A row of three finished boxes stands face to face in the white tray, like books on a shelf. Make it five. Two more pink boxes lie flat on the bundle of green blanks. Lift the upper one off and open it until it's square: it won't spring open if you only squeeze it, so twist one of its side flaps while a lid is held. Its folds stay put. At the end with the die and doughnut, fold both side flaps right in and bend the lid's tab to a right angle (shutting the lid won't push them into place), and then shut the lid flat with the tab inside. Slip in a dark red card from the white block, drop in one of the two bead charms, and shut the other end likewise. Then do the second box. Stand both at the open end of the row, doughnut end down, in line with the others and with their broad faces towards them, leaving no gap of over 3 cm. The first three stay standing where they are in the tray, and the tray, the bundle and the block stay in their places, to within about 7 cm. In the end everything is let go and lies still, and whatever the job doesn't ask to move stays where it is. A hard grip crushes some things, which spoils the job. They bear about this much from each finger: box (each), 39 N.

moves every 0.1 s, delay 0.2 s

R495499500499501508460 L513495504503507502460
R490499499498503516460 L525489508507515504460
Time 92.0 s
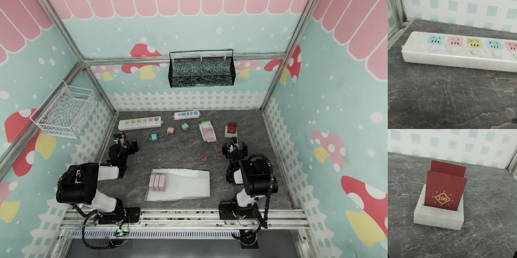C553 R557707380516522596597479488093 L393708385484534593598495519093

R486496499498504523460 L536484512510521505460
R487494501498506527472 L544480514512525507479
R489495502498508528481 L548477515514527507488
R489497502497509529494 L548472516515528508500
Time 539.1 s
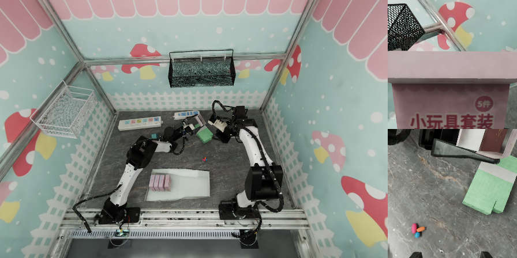C553 R525684375443576532548499588043 L507684405586465538551562441064

R490526478499476510500
R488525480500478511500
R487527480501479512500
R488527481499482511500
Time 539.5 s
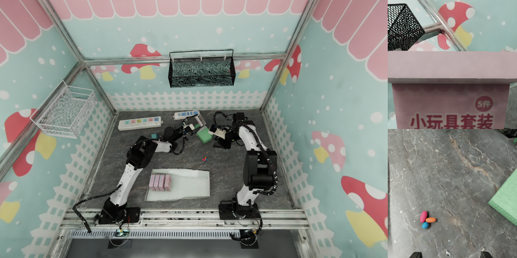C553 R525697371434574514523503597043 L507684405586465538551562441064

R488528481499484511500
R488521482500487511500
R488519481500488511500
R489517482499490511500
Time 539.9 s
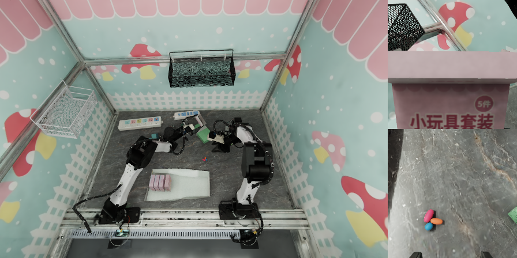C553 R523708369429570503504501600043 L507684405586465538551562441064

R491509486498493510500
R490506486497495509500
R490505486496497508500
R490506485495499507500
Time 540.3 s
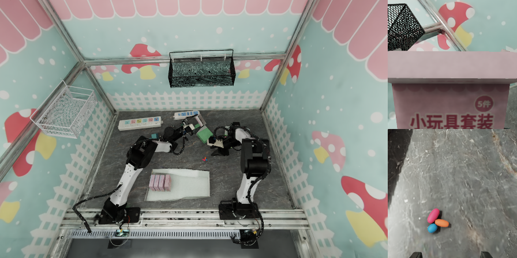C553 R522714367426568499497498600043 L507684405586465538551562441064

R491506485494499507500
R491505486494500507500
R491505486494500507500
R491506485493500506500
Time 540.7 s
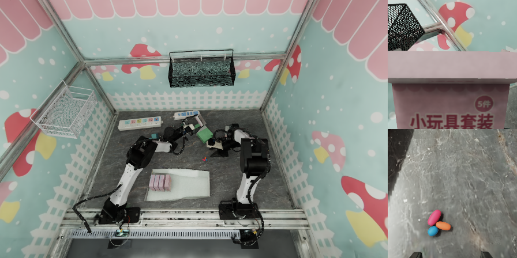C553 R521717366426567499495496600043 L507684405586465538551562441064

R492503486493500506500
R493500487493501506500
R494498487492501506500
R494498486492501506500
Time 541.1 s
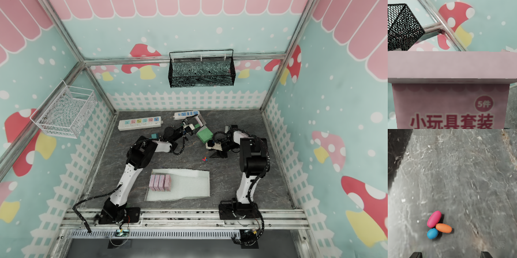C553 R520719366426567499494495600043 L507684405586465538551562441064

R494497486492501506500
R494497486492501506500
R495497487492501505500
R496497491494500504500
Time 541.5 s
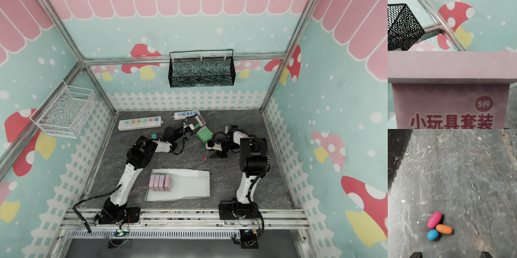C553 R519719365424565498494496600043 L507684405586465538551562441064

R498498494496500503500
R499499496
hold
hold
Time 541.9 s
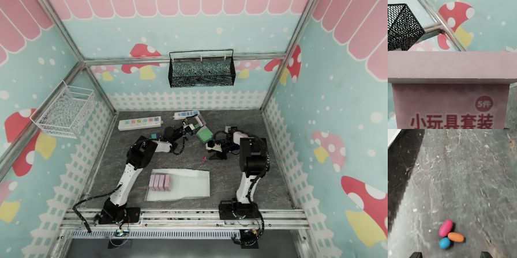C553 R518718363422562495495501600043 L507684405586465538551562441064

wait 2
R495509501501498499500
R490515501501497499500
R486520502501496499500
R487518503502496499500
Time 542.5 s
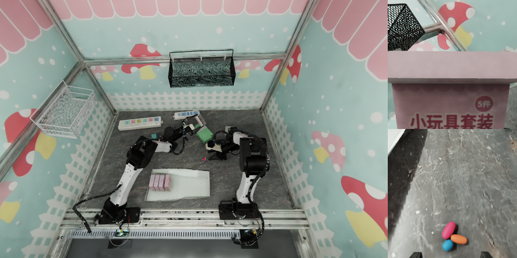C553 R517719362422562494494502600043 L507684405586465538551562441064

R492512506502498499500
R496510507
R498510506
R498511506
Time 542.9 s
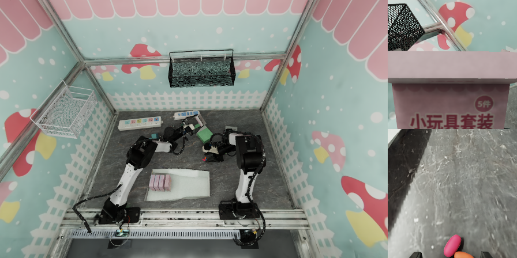C553 R513724361422562489489503599043 L507684405586465538551562441064

R498509504
R498509504
R499509504
R499510504
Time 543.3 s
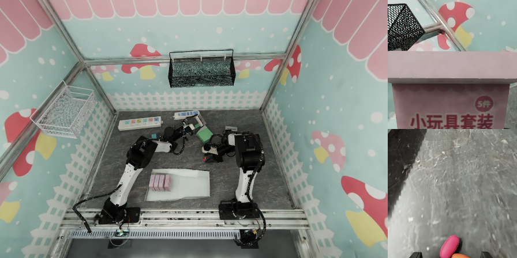C553 R513727361422562490489503599043 L507684405586465537551562441064

R499508504
R499505504
R500504504
R500504504
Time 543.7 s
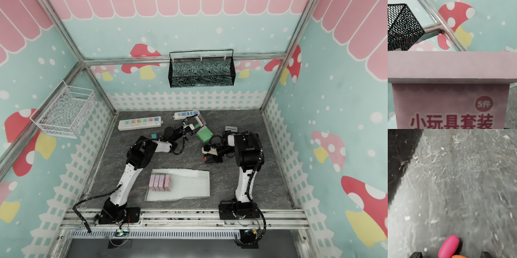C553 R513728362422562490489502599043 L507684405586465537551562441064

R500504503
R500503503
R501503502
R502503501
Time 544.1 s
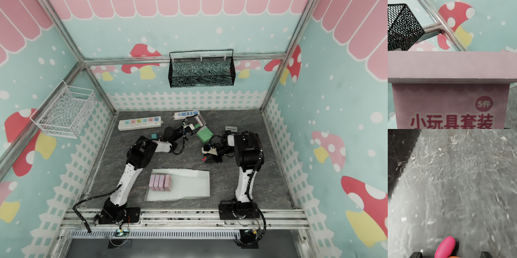C553 R512728362422561491489501599043 L507684405586465537551562441064

R502503500
R502503500
R502503500
R502503500
R502503500
R502503500
R502503500
R502503500
R502503500500500498495
R502503500500500498495
R502503500500500498494
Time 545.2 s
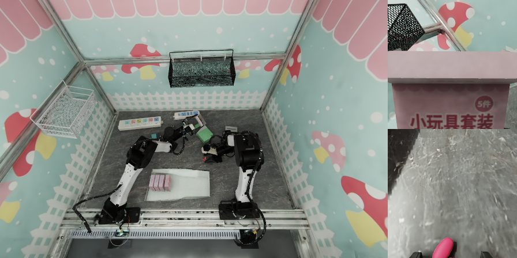C553 R512728363421561491490501599043 L507684405586465537551562441064

R502503499500500498494
R502503499500499498494
R502502498500499498494
R502502498500499498494
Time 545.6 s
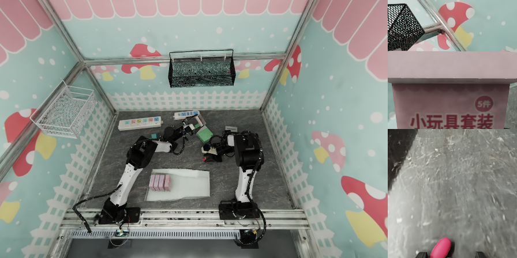C553 R512728363421561492490501599034 L507684405586465537551562441064

R502503498500499498494
R502503498500499498494
R502502499500499498494
R502503499500499498494
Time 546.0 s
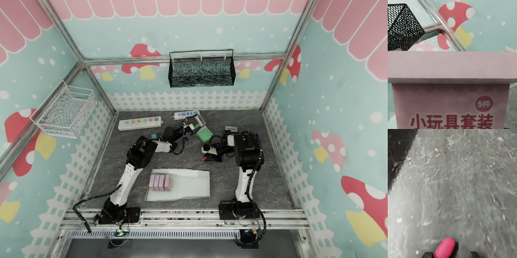C553 R512728363421561492490501599025 L507684405586465537551562441064

R502503499500499498495
R502503499500499498495
R502503499500499498507
R502503499
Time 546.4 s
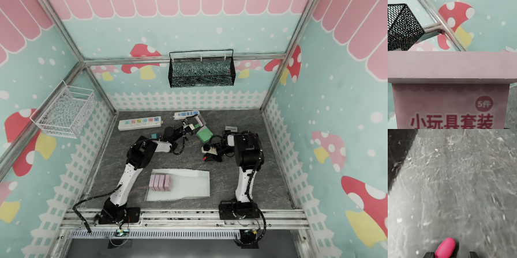C553 R512728363421561492490501599025 L507684405586465537551562441064

R502502499
R502503499
R502503499
R502502499
R502503499
R502503499
R504489499
R507476500
R510461501498501499500
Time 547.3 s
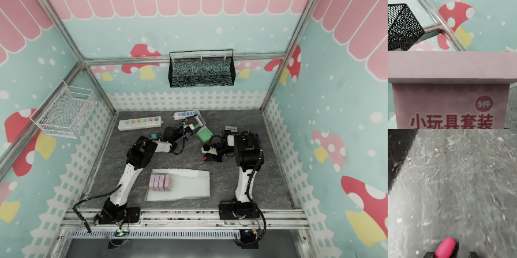C553 R512728363422561491490501599025 L507684405586465537551562441064

R510446502498503501500
R510435504495510504500
R509432502492515505500
R508436499487518505500
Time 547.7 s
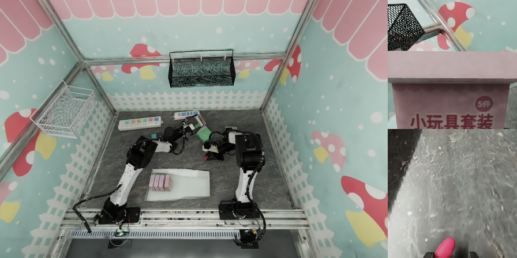C553 R515723363425565489492507599025 L507684405586465537551562441064

R507438498484520506500
R505440500484521506500
R503440501484522507500
R500441503485522507500
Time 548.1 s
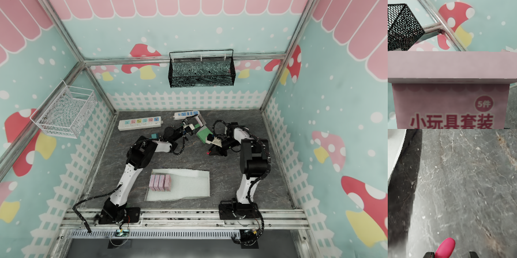C553 R519710364424565494509519598025 L507684405586465537551562441064

R499442505485522507500
R497444507485522507500
R496445508485523507500
R495447509485523507500
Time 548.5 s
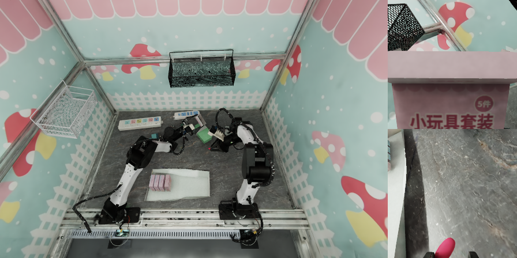C553 R521699365424565499529535589025 L507684405586465537551562441064

R494447509486523507500
R492448510487522507500
R491449510487522507500
R490450511488522506500
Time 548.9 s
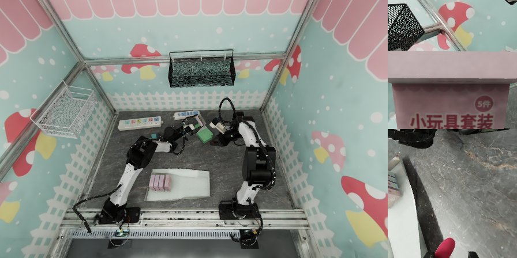C553 R521690369424565505548551571025 L507684405586465537551562441064

R489450511488521506500
R489450511488521505500
R490450511489521505500
R490452511488521505500
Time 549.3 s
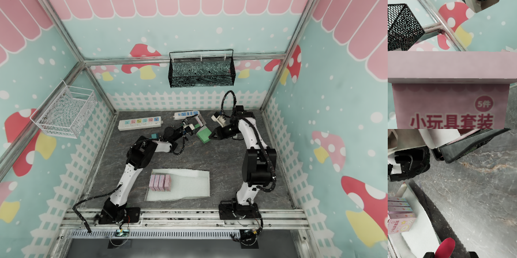C553 R519683373426566510562562548025 L507684405586465537551562441064

R490455511488521505500
R490457511487521505500
R490460512486521505500
R490463512485521505500
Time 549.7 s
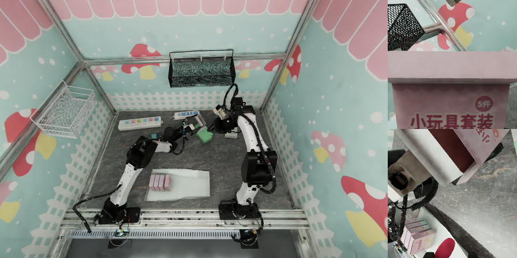C553 R517673377429569516570567524025 L507684405586465537551562441064

R490464511486520505500
R490468510486520505500
R490471509486520505500
R490478509486520505500
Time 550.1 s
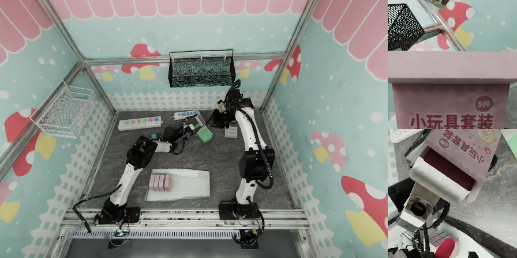C553 R515666383433572519572569496025 L507684405586465537551562441064

R490482509487520505500
R491487509488519505500
R492488509491517505500
R492487509494514505500
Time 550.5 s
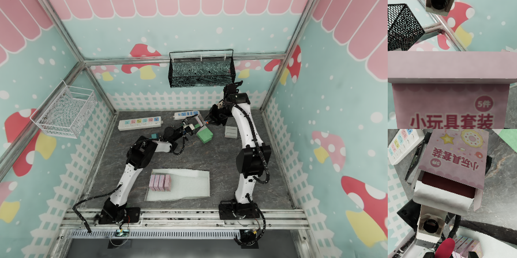C553 R513665386437576519569565467025 L507684405586465537551562441064

R493483506499509505500
R493481507501507505500
R492481507501507505500
R491483509501507505500
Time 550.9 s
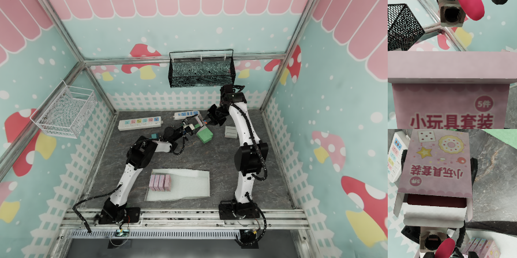C553 R512668388441579519562559448025 L507684405586465537551562441064

R491485508500508504500
R492483507502505504500
R493480506505502505500
R494478504507500505500
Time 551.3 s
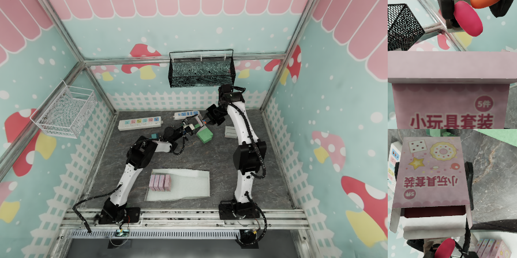C553 R511670390443580518556554437025 L507684405586465537551562441064

R495478502507499505500
R494477502508498505500
R494477502508497505500
R494478502508497505500
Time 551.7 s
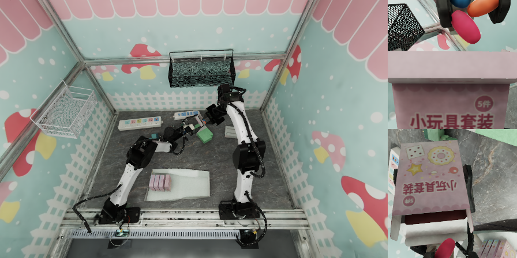C553 R511670390444581519555553435025 L507684405586465537551562441064

R495481501507497504500
R496487499505497503500
R498490498504498502500
R499491498503499502500
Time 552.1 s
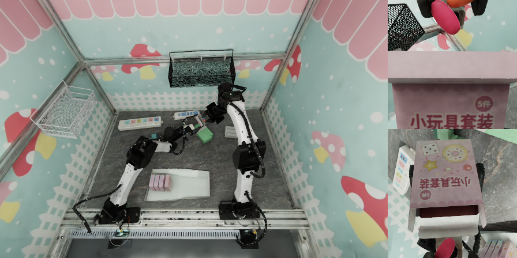C553 R510667391442578521554557438025 L507684405586465537551562441064

R499493498
R500497498
hold
R501504500
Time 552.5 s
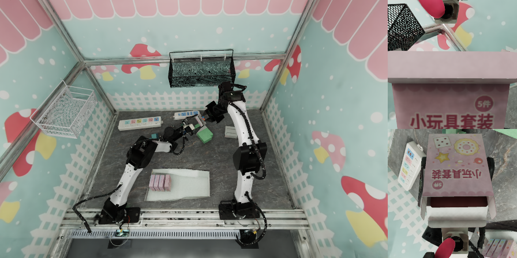C553 R509664391440576523554560441025 L507684405586465537551562441064

R501504500
R501504500
R501504500
R501504500
R501504500
R500504500
R500503500
R500503500
R501502500
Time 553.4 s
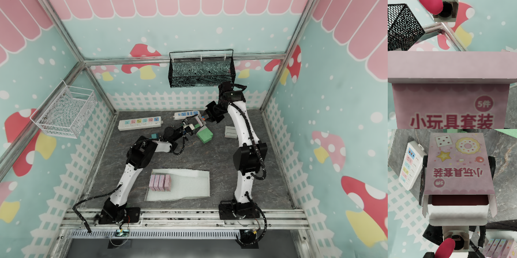C553 R509664391440576523554560441025 L507684405586465537551562441064

R501502500
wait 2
R499508505500501500500
R498513510
R498512510501501500500
R498509513503502500500
R497511514502502500500
R497509512
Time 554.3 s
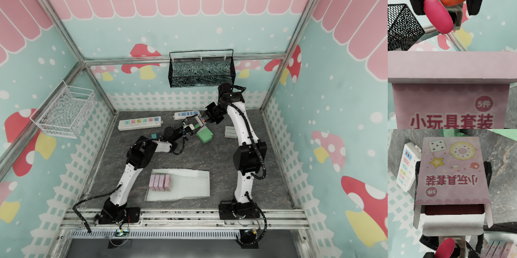C553 R509667392440577523554560440025 L507684405586465537551562441064

R497507512
R497510512
R497512511
R497514511
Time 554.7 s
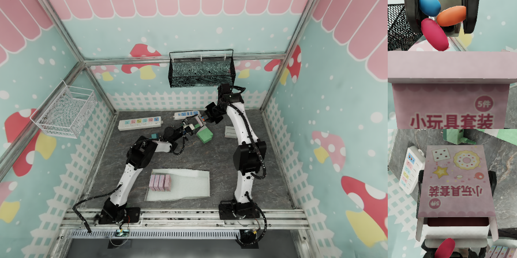C553 R509668394439576525553561441025 L507684405586465537551562441064

R497515511
R497514511
R498512509
R498510507
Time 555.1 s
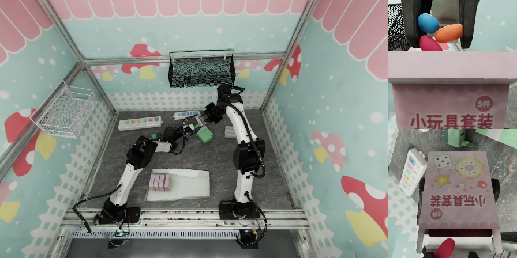C553 R508670396439575525552562441025 L507684405586465537551562441064

R499508506
R499508505
R499508505
R499508505
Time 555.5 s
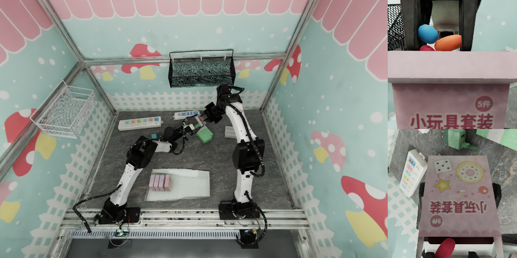C553 R508671397439575525552562441025 L507684405586465537551562441064

R499507504
R500505503
R500502502
hold
hold
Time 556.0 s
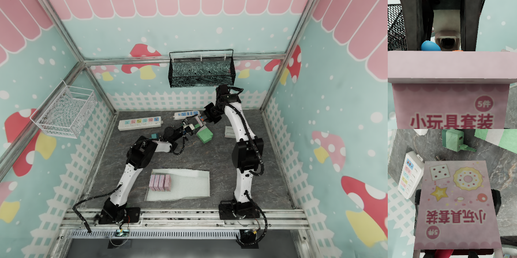C553 R508673398440576525553561440025 L507684405586465537551562441064

hold
hold
R500500499500500500514
R500500499501500500510
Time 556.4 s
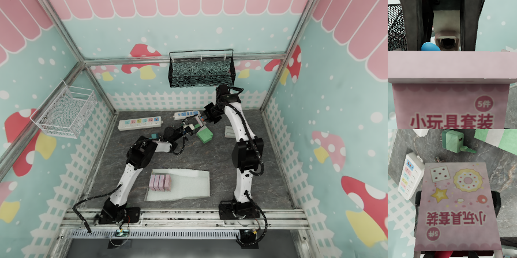C553 R508673398440576525553561440025 L507684405586465537551562441064

R500500499500500500505
hold
R500497499
R500497499
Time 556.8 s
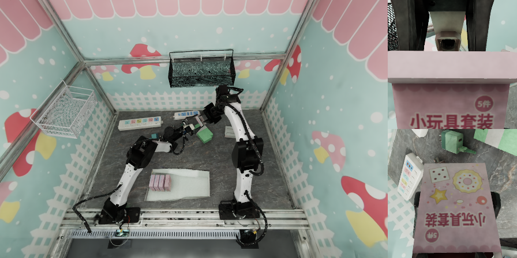C553 R508673398440576525553561440035 L507684405586465538551562441064

R501497499
R500497499
R500497499
R502493494504504497500
R504489489507508494500
R505485484510511491500
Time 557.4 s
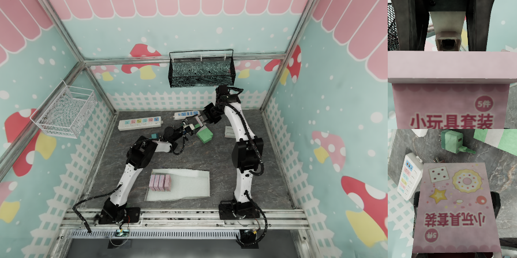C553 R508673398441576525553560440035 L507684405586465538551562441064

R507478486513512490500
R507479495513510493500
R507486503509507495500
R506495507506505498500
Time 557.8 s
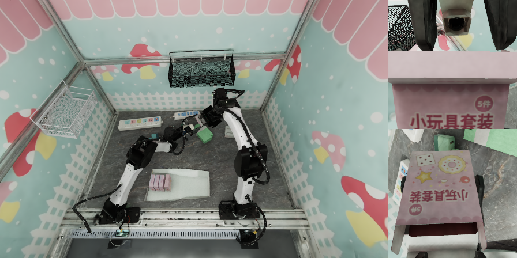C553 R508670391451580535554559440035 L507683405586464537552562441064

R504498507504503499500
R502498505503502500500
R502497504503501500500
R501497503
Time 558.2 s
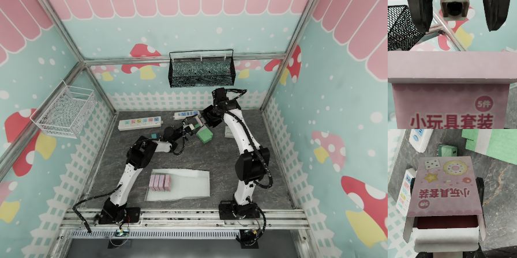C553 R509669392454580538553560440035 L507683405586464537552562441064

R501497501
R501497500
R501497499
R501496499
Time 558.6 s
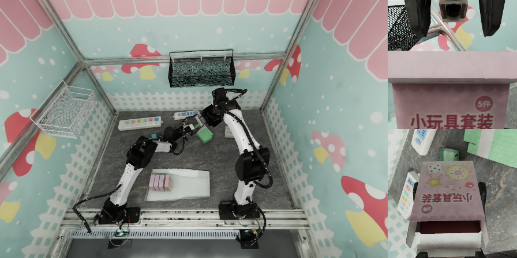C553 R509670393454579540553560440035 L507683405586464537552562441064

R500497499
hold
hold
hold
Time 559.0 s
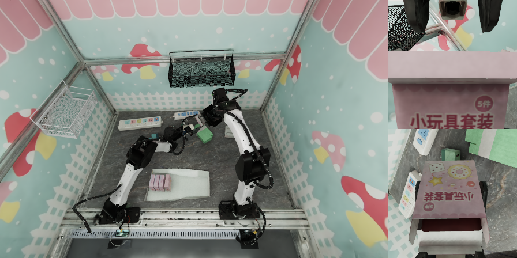C553 R509669393454579540552561441035 L507683405586464537552562441064

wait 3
R500500500500500500540
R500500500500500500540
R500500500500500500540
R500500500500500500519
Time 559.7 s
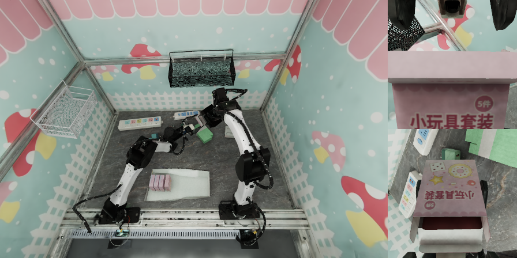C553 R509669393454579540552561441063 L507684405586465537551562441064

R500500500500500500510
hold
hold
hold
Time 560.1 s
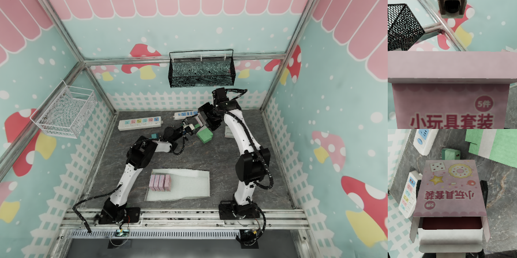C553 R509669393454579540552561441092 L507684405586465537551562441064

R499503503
R498505505
R497507507
R498508506
R498511508
R497514508
R497516509
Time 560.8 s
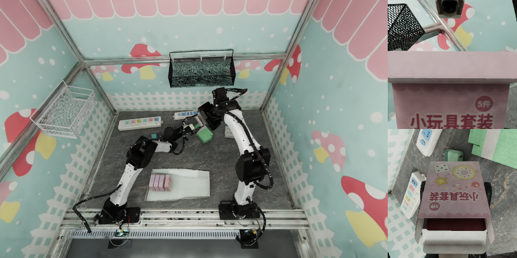C553 R509668394453578542552562442092 L507684405586465537551562441064

R497518510
R497518508497501499500
R497518507497501499500
R498517506497501499500
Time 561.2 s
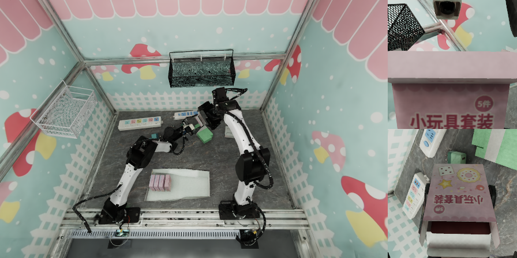C553 R509668395453577543552563443092 L507684405586465537551562441064

R497516505497500499500
R497515505497500499500
R497515505496500499500
R498514504496500499500
